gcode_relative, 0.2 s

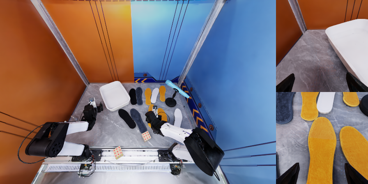R 287 -194 55, 73 -9 -68, -12 -99 0, 77. L 375 332 111, 91 28 -32, 24 -96 -14, 92. Camera -61 -64 788, 65 0 -76, 0 -100 -1

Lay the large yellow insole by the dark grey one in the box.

T1 G91 G1 X0.2 Y0.2 Z0.5 A0.2 B0.0 C0.2 S76.5
